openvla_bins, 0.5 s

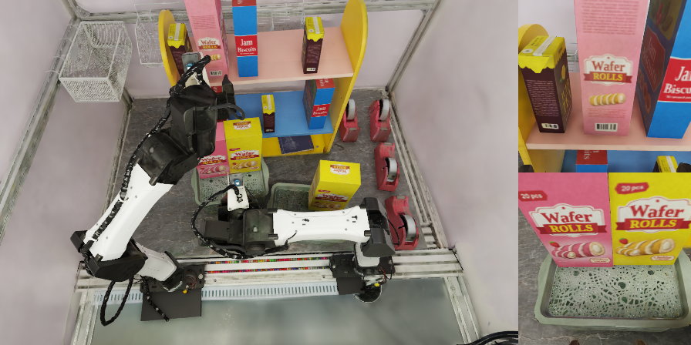R -69 66 798, -22 -48 85, 98 -13 17, 32. L -117 -200 648, -4 -80 60, 100 -7 -3, 83. Camera 992, -2 -47 -88

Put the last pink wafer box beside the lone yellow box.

128 128 128 128 128 128 85 127 85 149 153 127 127 225
